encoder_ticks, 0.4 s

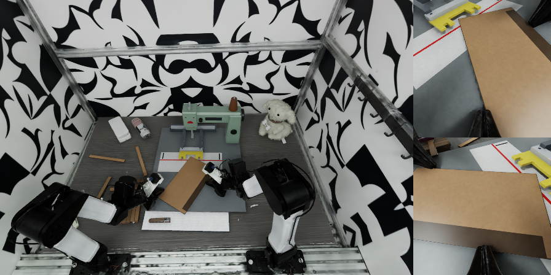R joints 21 105 33 28 -36 -26, 310 -77 27, 33 76 -56, 91 -42 -4, 0. L joints -21 91 15 41 21 18, 278 128 27, 55 -61 -57, -77 -64 -5, 0. Camera -132 -77 875, 64 0 -77, -2 -100 -2
2285,3239,2421,2363,1638,1753,0,1813,3087,2215,2519,2285,2255,0

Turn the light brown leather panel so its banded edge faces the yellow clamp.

2267,3289,2498,2328,1643,1718,0,1661,3038,2150,2553,2133,2109,1
